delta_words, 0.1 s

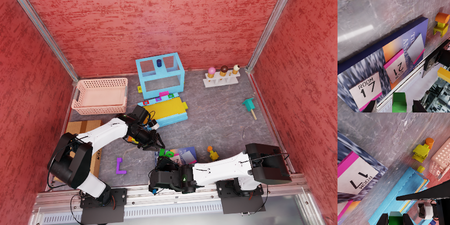R -52 791 242, -41 63 66, -69 -68 23, 13. L -60 798 301, 68 70 -24, 72 -69 3, 34. Camera 887, -2 85 53, 100 2 0

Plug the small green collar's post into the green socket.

R close 9 L left 29 up 30 away 21 tipaway 4 cw 1 tipright 1 open 1
